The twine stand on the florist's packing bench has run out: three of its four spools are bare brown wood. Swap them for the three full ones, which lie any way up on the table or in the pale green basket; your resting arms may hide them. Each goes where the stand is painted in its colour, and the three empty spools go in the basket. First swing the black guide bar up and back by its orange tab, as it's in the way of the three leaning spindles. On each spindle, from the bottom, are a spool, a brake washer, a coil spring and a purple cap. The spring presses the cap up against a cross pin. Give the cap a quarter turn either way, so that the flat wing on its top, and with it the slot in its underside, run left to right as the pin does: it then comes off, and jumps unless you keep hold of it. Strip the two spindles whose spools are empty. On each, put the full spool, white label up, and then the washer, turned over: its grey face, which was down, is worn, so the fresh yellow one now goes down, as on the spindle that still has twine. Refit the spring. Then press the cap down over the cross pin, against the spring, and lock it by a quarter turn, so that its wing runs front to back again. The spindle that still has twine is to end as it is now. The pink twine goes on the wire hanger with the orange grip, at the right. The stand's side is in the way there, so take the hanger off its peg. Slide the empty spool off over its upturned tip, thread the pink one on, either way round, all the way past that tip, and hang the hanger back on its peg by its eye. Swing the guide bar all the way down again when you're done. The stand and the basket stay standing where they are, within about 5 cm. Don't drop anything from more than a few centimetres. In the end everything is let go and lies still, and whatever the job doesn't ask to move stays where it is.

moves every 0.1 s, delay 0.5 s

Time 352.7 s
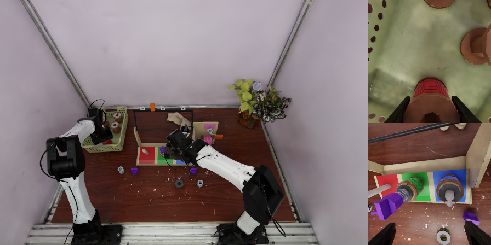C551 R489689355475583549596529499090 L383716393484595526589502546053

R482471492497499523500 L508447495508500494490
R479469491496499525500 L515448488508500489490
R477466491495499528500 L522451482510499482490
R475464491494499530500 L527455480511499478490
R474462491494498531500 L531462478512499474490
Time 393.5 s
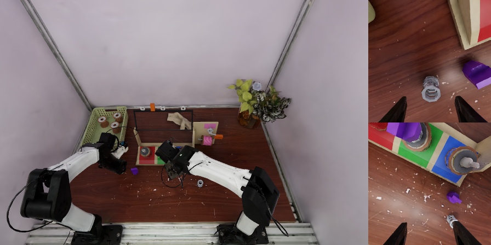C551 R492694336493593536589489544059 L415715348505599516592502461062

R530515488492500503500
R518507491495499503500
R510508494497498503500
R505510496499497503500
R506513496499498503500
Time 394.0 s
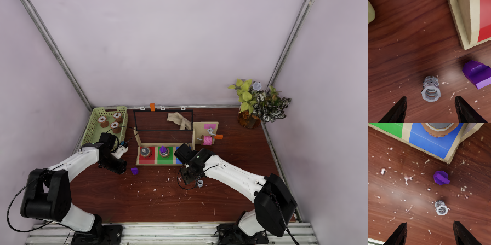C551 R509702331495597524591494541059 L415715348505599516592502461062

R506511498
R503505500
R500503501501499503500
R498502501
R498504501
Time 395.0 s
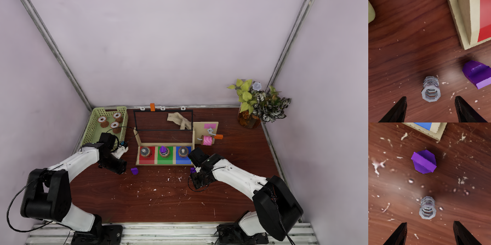C551 R518713329494598517592499540059 L415715348505599516592502461062

hold
R500499497
R501499497
R501499497
R501498497
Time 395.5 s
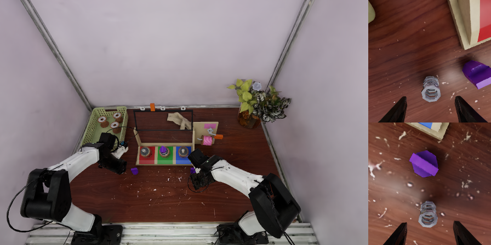C551 R518717330494598517592499540059 L415715348505599516592502461062

R501498498
R501498498
R501498499
R500498500
hold
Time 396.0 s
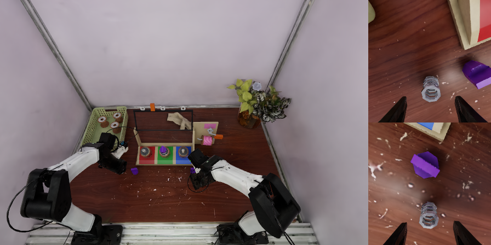C551 R518717330493598517591500541059 L415715348505599516592502461062

hold
hold
hold
L499505500500503500500
L499510500499506500500
L499515500499507500500
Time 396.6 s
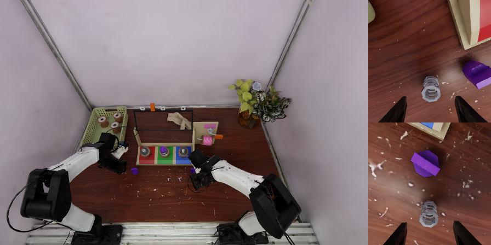C551 R518716329493598516591500541059 L415715348505599516592502461062

L500518502500507499500
L502517503501505499500
L502515505502503499500
L502509506
L501503506
L500500505
L500500503
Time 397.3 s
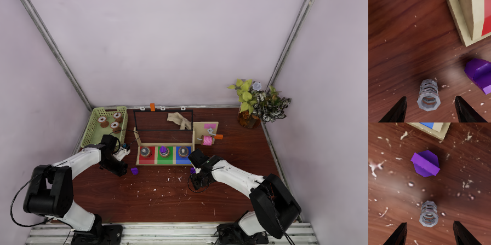C551 R518716329493598516591500541059 L415720347506599513589501455062

hold
hold
hold
hold
hold
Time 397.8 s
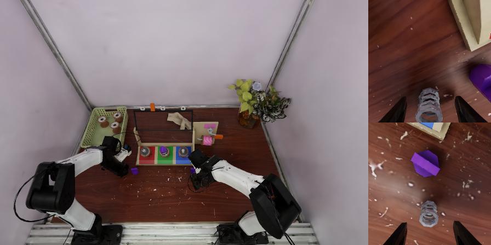C551 R518716329493598516591500541059 L415723348506599515588501453062

hold
L500500499500500500460
L500500499499500500460
L500500499500500500460
L500500500500500500473
L500500500500500500474
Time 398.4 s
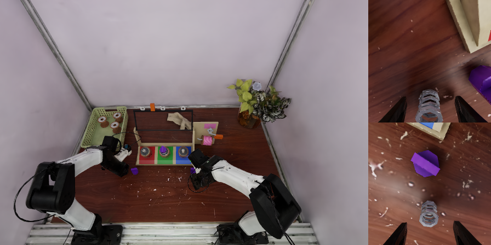C551 R518716329493598516591500541059 L416723349507599515588501453062

L500500500500500500474
L500489499
L500477499
L505463502502498500490
L510450505505496499490
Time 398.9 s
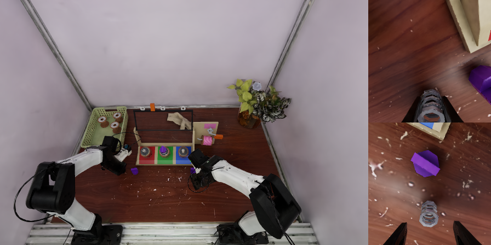C551 R518716329493598516591500541059 L416723349507599515588501453026

L520441508508490498490
L528439507509486498490
L533440507510481497490
L532441507511478497490
L532446509512474497490
L532449511513472497490
L528458512513473497490
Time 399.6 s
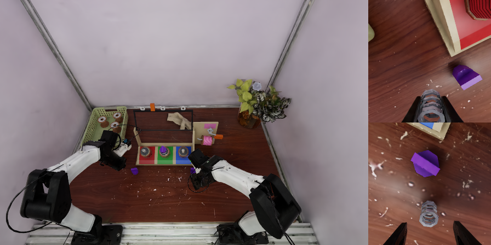C551 R518716329493598516591500541059 L420710351508597521589502455026

L521467512513474498490
L513475512511477499490
L506482511508481500490
L504487514508484500490
L504491514508486500490
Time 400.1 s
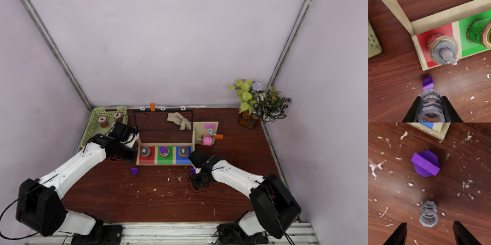C551 R518716329493598516591500541059 L438691353509594534596501472026

L505493514508488500490
L505491514508490500490
L501491515508492499490
L499492515508494499490
L498494515507495500490
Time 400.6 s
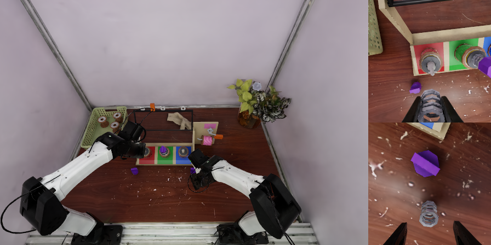C551 R518716329493598516591500541059 L445685355504590543600500491026

L497497513506495501490
L496500512505495501490
L495499510505496501490
L495498508505496501490
L495496507505496501490
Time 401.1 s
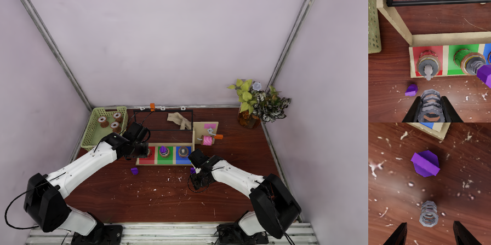C551 R518716329493598516591500541059 L448687357502589545600500497026

L495495507504496501490
L495494507504496502490
L495494507504496502490
L495495507504497501490
L497495506503498500490
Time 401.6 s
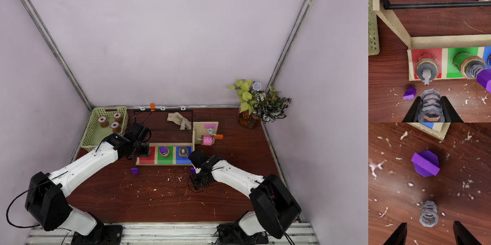C551 R518716329493598516591500541059 L448688358502589546600499497026

L499496504
L499497502
L500498501
L501498501
L501498500
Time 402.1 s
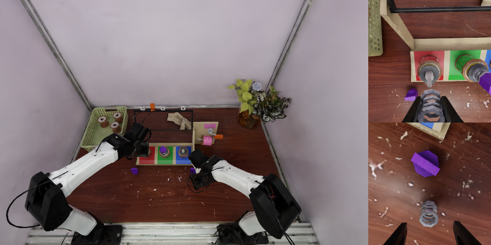C551 R518716329493598516591500541059 L447687359500588548600501499026

L500498500
L500498500
L501498500
L501498500
L501498500
L501498500
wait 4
L501502499
L501504500499500500490
L501506501
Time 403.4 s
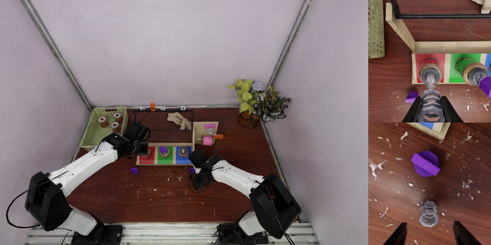C551 R518716329493598517591500541059 L447687360499587549600501501026

L501509502
L501511503
L501513503
L500516503
L500519502497500501490
L500519500497500502490
L500518498496501502490
L499516497497501502490
L499515497497501502490
L499514497497501502490
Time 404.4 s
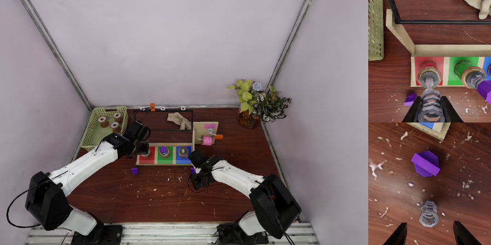C551 R518716329493598517591500541059 L447686362500586551600499501026

L499513497497501502490
L499512497497501501490
L500508498
L500504499
hold
